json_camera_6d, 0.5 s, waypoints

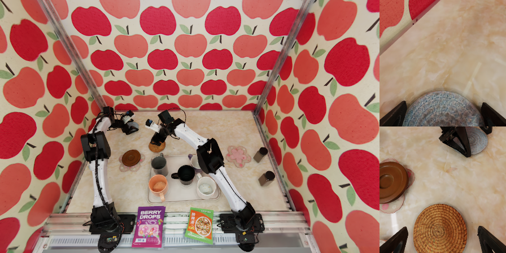R -213 66 972, -67 34 66, 29 -70 65, 91. L -390 -9 1111, 63 7 78, 54 68 -50, 92. Camera 868, 1 -64 -77
{"right": {"position": [-0.213, 0.066, 0.972], "rotation": [-0.687, -0.625, -0.371, 0.286, -0.701, 0.653], "gripper": 0.091}, "left": {"position": [-0.390, -0.009, 1.111], "rotation": [0.561, -0.731, -0.389, 0.540, 0.679, -0.498], "gripper": 0.092}}

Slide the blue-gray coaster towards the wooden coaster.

{"right": {"position": [-0.248, 0.087, 1.002], "rotation": [-0.636, -0.599, -0.487, 0.206, -0.740, 0.641], "gripper": 0.092}, "left": {"position": [-0.429, 0.008, 1.113], "rotation": [0.527, -0.814, -0.244, 0.662, 0.573, -0.484], "gripper": 0.092}}
